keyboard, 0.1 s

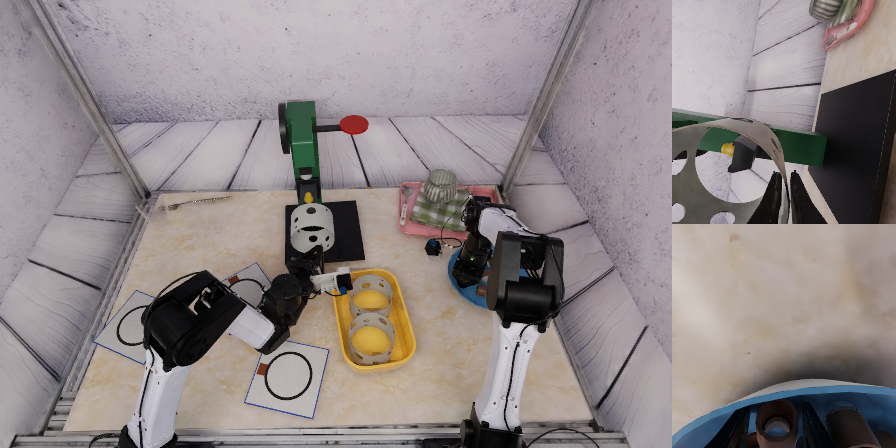R 319 854 545, 2 100 1, 47 -1 88, 36. L -57 753 559, 36 1 93, 18 98 -8, 5. Camera 875, -1 76 65, 100 2 0

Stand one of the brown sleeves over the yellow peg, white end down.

R> x1 L> w1 x5
